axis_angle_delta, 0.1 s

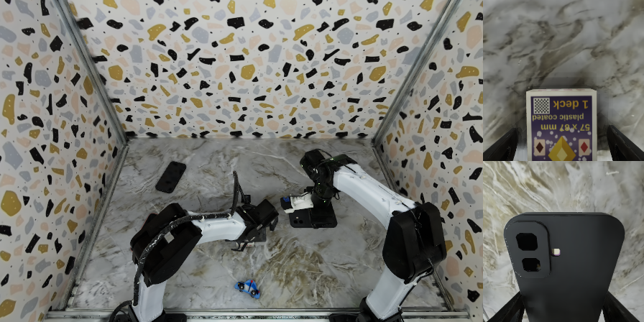R 295 -184 121, -1 0 -100, 100 1 -1, 74. L 285 36 21, 42 1 -91, 0 -100 -1, 84. Camera -138 62 889, 65 -1 -76, 0 -100 1

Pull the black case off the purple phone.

right gripper: 6.3
left position: 0.0 0.0 0.0; rotation: 0.71 0.70 -0.03 0.1; gripper: 8.6
